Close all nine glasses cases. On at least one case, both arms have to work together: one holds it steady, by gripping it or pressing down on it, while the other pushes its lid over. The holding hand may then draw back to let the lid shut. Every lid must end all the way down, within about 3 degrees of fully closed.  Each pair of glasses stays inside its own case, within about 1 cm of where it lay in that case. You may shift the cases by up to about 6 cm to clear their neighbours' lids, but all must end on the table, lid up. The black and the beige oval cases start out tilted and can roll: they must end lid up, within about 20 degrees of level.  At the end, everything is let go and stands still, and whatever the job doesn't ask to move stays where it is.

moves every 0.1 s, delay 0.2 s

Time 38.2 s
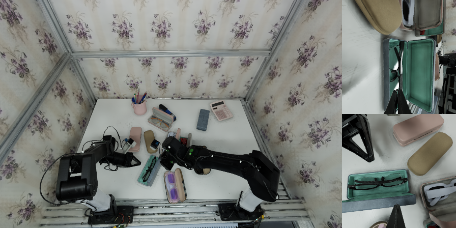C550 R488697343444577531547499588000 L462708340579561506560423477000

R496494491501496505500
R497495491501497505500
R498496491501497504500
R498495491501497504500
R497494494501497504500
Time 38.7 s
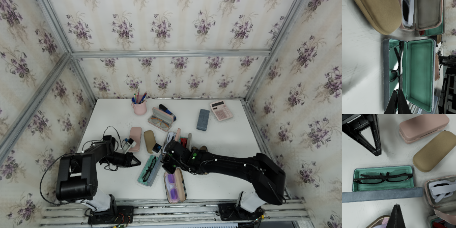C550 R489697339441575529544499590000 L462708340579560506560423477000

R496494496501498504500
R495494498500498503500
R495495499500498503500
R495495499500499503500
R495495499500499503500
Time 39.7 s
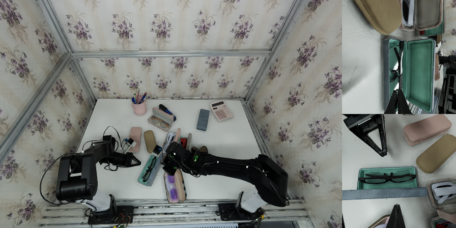C550 R489697337438573529541500591000 L462708340579560506560423477000

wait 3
R503508498 L507507498
R506515497 L512513496
R507518496 L515517495
R504518498 L511517496
R499513500 L506514501
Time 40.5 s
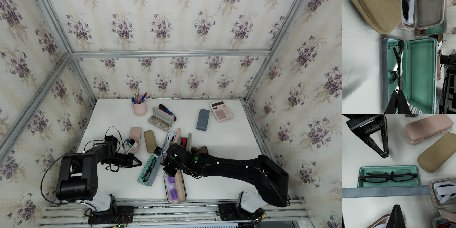C550 R490699336438573528541500591000 L465710339579561505560423477000

R497512502 L503512503
R497513502 L502511502
R499514502 L502511500
R500513501 L502511499
R501512500 L503511498
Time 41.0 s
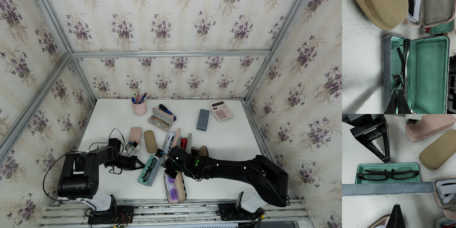C550 R490701336436571529541500591000 L467714339579561505560423477000

R501512500498501497500 L502510499
R501512500498501497500 L501508499
R502512500498501497500 L500507499
R501510501 L499507498
R501506500 L499507498
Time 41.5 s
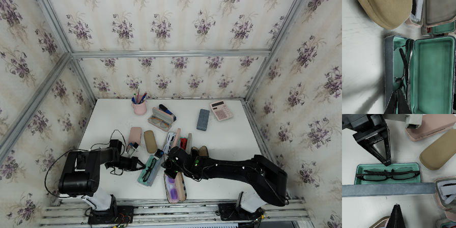C550 R490703336436571529541500591000 L468716339580559506559422477000

R501503501 L499507498
L498507498
L498507498
L497506498499500503500
L497506498499500503500
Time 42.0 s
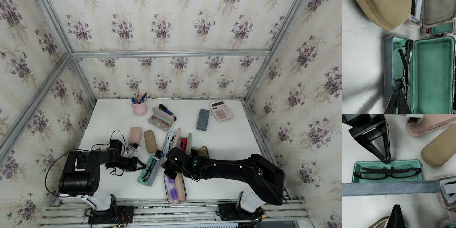C550 R490705335437573528541500591000 L469716339581558506558422477000

L497506498499500503500
L497505498499500503500
R493500504 L497505498499500503500
R486500507 L497505498499500503500
R481497508 L498505498
R478490509 L498505498
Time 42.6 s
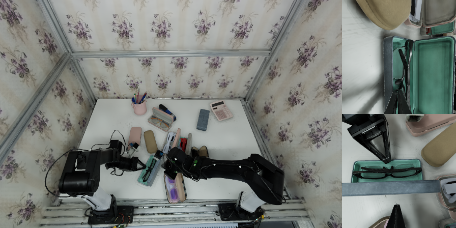C550 R490706336438574528541500591000 L469716339581558506558422477000

R480488508 L498505498
R481491506 L498505498499500503500
R483494506 L498504498499500503500
R483496505 L498504498499500503500
R483497506 L497504499499500503500
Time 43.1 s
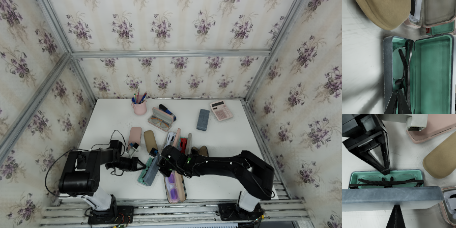C550 R483706338437573528541501591000 L469716339581558506558422477000

R484497506 L497504499499500503500
R484498506 L497504499499500503500
R484499506 L497504499499500503500
R491491503 L497504499499500503500
R498483500 L497504498499500503500
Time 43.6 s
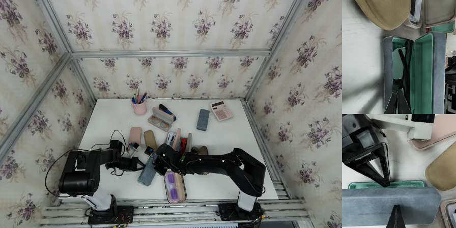C550 R477707341437573527541501591000 L469716339581558506558422477000

R507478496 L497499499499500503500
R511474494 L497494499499500503500
R517470491502499502500 L496491499499500503500
R524474488 L495488500499500503500
R530483485 L491484502
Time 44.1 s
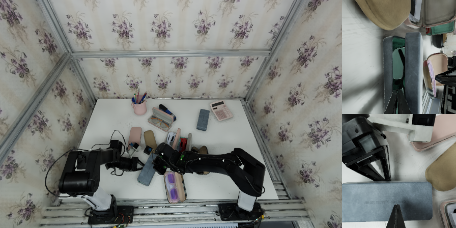C550 R478704340438573527541501591000 L469716339581558506558422477000

R531487485 L487481505
R531488485500498499500 L480473509
R531489486 L476466513503501498500
R530490486 L492459512506504502500
R530492485 L511456508508506506500
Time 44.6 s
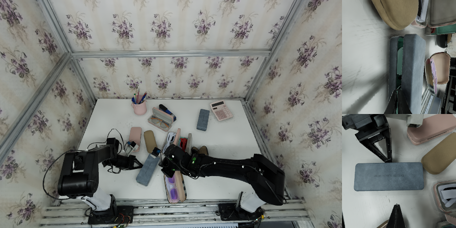C550 R489699334437573527540501591000 L461713341577564507564426479000

R522493490 L518462502507506506500
R520494491 L525464508508504506500
R519495492500497500500 L529470516508501507500
R522496490 L535472520509501508500
R523495489 L538472526512501508500
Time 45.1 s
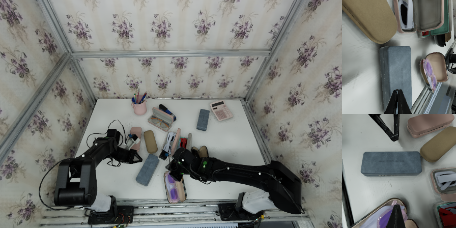C550 R497697330437573527540500592000 L467704344568573505570436467000

R522495489 L538472531513499508500
R522496489 L538474533514499508500
R523498489 L540478532513500508500
R523498489 L540483532512500508500
R523498489500497499500 L539485531512500508500
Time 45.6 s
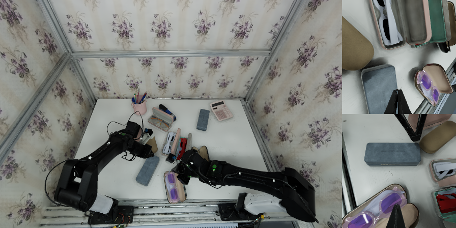C550 R504696327436572527539500592000 L480700349557582508576451456000

R523499489 L540484530512500508500
R523500489 L541483530513500508500
R523501488 L541483530513501508500
R522500488 L541484529513501508500
R520500489 L539485527512501508500
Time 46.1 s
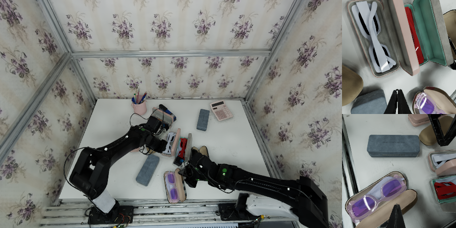C550 R512696324436572527538500592000 L496700358544589516580470448000

R518501490499498499500 L535487523510501508500
R515502492499498499500 L526487518507500506500
R513503493499498498500 L520488515506500505500
R511502494499497499500 L517488512505501504500
R509501495 L517488510505501503500
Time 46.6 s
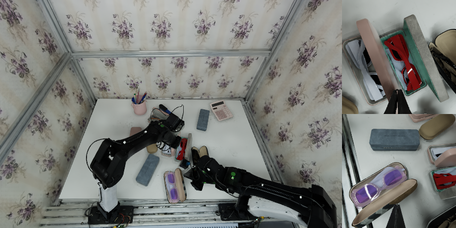C550 R518695321435571527538500593000 L510699367532591525580488441000

R508501495 L515488509504501502500
R507500495 L515488506504501501500
R506500495 L514488506503501500500
R506500496 L513488506503501500500
R506500496 L513488506503502500500
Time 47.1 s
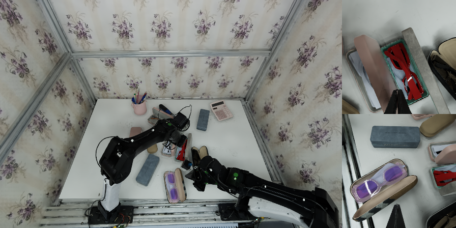C550 R520696320435572526537500593000 L515700370525592530580497440000

R506501496 L513487506503502500500
R506500496 L511488504502502499500
R505500497 L509488503501501498500
R504500497 L507488502501501497500
R504500498 L507488502501501496500
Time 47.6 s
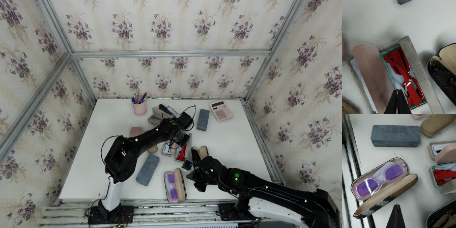C550 R521696320435572526537500593000 L517700372522592531580502440000

R504500497 L507487501501501496500
R503500498 L507487501501502496500
R502501498 L507488501501501496500
L506490500500501497500
L504493499
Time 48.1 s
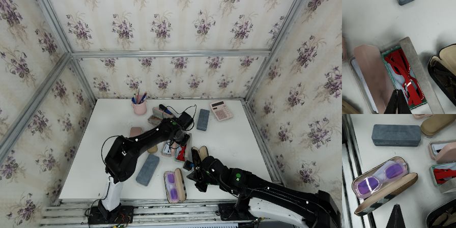C550 R522695319435572525536500593000 L517699372522592532580502440000

L503496499
L501499498
hold
hold
hold
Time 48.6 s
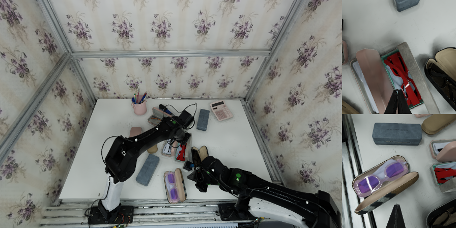C550 R522696319435572524535500594000 L519697373524592532580501440000

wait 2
R503512499 L500508500
R506525498 L500516500
R505536499 L499523500
R499537501 L499528501
R493521504502500504500 L500522502
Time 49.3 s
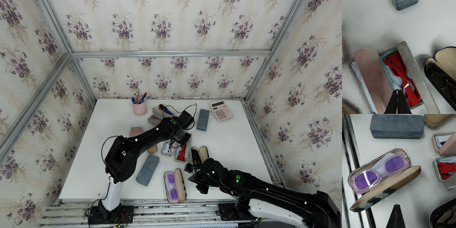C550 R525702318437574523536501593000 L518698372524592532580500440000

R488513506503499505500 L494514506
R484508507504499506500 L487510508
R480504504504500506500 L479508509
R478499501503500505500 L471503512
R474485502504500505500 L469498514502500498500
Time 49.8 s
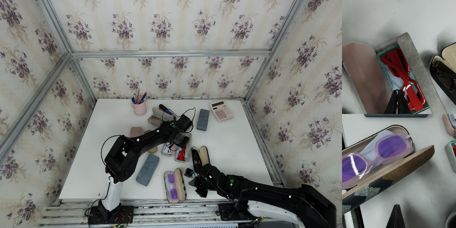C550 R525715317439576522536501593000 L517705372523592531579500439000

R473477503503502505500 L468495513503501498500
R471472505503502505500 L470497513503501498500
R471473504503503504500 L472500512504502498500
R473483501501503501500 L479491510503502498500
R473489499501503500500 L486481507503502498500
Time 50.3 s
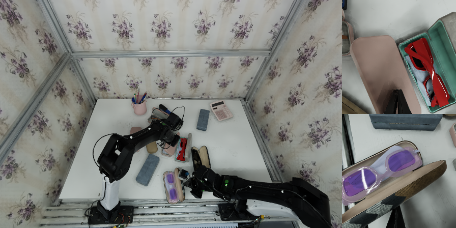C550 R517712316435573522533501594000 L504707376522593530580500440000

R472491499500503500500 L492474508504494494500
R470489499501503501500 L493473509505486491500
R469487500501503502500 L491474513505479488500
R468486500502503502500 L488478515504475487500
R473480501502503503500 L485483517503472487500
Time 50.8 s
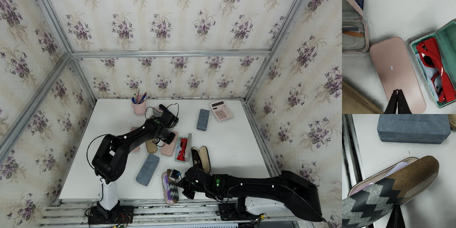C550 R507709314437574521533501595000 L499702378525591534584497446000

R479474502502503503500 L484484518503471487500
R493474511500507500500 L484483519504471487500
R504477518498510497500 L483482520505470487500
R515480528497513495500 L482482521506470487500
R523482536497514494500 L482482521506470487500
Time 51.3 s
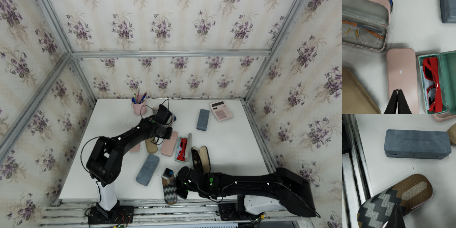C550 R501703314436573522534501594000 L496698382526587541594486470000

R518488526497510495500 L485486517505477490500
R518490524497509495500 L484486517505477491500
R519491525496508495500 L483486518505475490500
R514490521497506497500 L484487515505479492500
R515489526498506497500 L483485517505478491500
